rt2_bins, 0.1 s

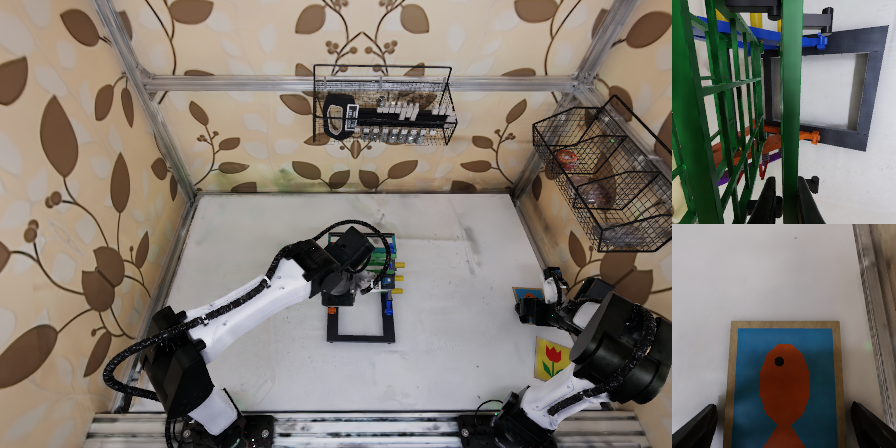R 294 -479 15, 57 -2 -82, -7 -100 -2, 93. L 266 46 192, 38 -19 -91, -92 3 -39, 13. Camera -130 63 898, 63 0 -77, 0 -100 0

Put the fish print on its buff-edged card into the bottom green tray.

0 128 128 128 128 128 128 14 128 128 128 128 128 128 222
